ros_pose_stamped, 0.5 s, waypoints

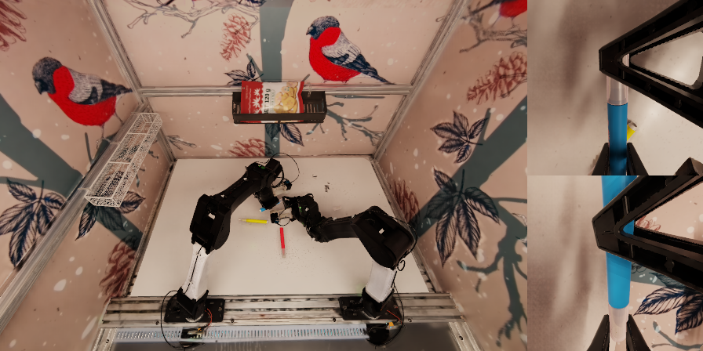R 404 -34 85, 81 44 -39, 34 18 92, 14. L 371 38 89, 6 -15 -99, -88 -48 2, 14. Camera -118 64 881, 64 0 -77, -1 -100 0
right_pose: {position: {x: 0.4043, y: -0.0342, z: 0.0846}, orientation: {x: 0.428, y: 0.714, z: 0.478, w: 0.281}}
right_gripper: {position: 0.0142}
left_pose: {position: {x: 0.3709, y: 0.0380, z: 0.0894}, orientation: {x: 0.857, y: -0.508, z: 0.066, w: 0.048}}
left_gripper: {position: 0.0139}

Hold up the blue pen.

right_pose: {position: {x: 0.4054, y: -0.0328, z: 0.0868}, orientation: {x: 0.425, y: 0.708, z: 0.491, w: 0.277}}
right_gripper: {position: 0.0000}
left_pose: {position: {x: 0.3720, y: 0.0376, z: 0.0892}, orientation: {x: 0.855, y: -0.513, z: 0.066, w: 0.046}}
left_gripper: {position: 0.0273}
